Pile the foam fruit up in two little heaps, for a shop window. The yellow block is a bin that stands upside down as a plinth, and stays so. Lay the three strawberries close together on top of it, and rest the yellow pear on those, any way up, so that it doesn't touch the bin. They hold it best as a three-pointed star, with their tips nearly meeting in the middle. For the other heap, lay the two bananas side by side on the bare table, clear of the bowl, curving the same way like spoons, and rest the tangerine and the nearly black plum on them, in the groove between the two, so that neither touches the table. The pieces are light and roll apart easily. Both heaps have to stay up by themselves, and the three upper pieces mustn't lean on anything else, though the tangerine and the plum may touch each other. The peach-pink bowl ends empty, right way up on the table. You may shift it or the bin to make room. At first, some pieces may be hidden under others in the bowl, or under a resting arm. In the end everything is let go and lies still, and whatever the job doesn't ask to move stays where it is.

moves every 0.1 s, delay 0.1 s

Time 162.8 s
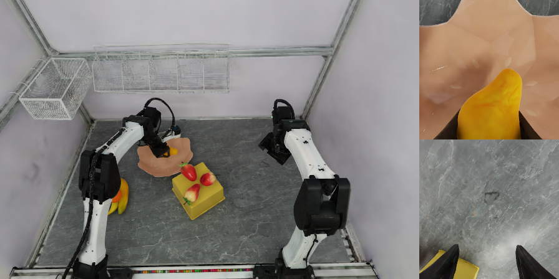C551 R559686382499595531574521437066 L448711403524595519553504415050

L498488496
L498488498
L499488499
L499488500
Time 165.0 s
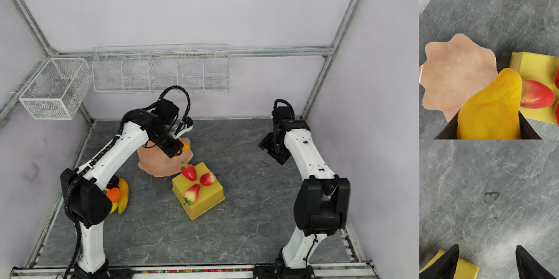C551 R559686382499595531574521437066 L467676380517593533570512430050

L521498470502485499500
L524500472504485498500
L524504473505485497500
L523507477506486496500
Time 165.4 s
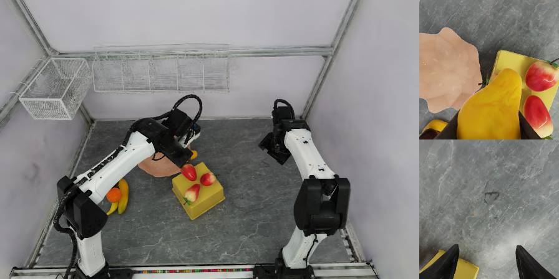C551 R559686382499595531574521437066 L475674369515592535576512436050

L516507488505487497500
L513510495506488496500
L511512499506489496500
L508515497505490497500
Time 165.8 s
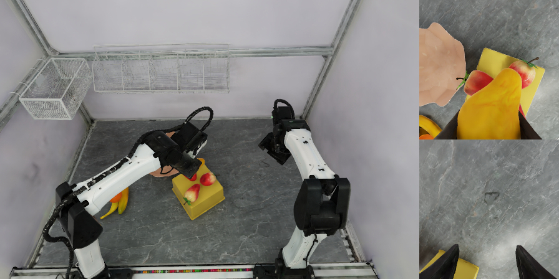C551 R559686382499595531574521437066 L481676361515591539581511443050

L509512498505492497500
L510510499505493497500
L508508501505494497500
L506508502505494498500
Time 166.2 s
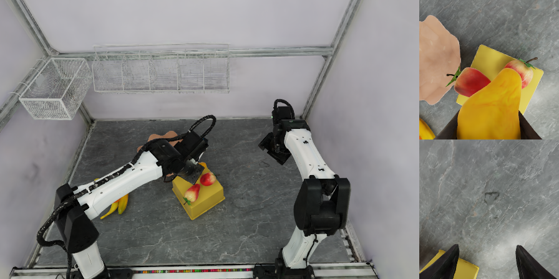C551 R559686382499595531574521437066 L483679358515590542585510448050

L506508501504495498500
L506508501504495499500
L505508501504495499500
L503507502503496499500
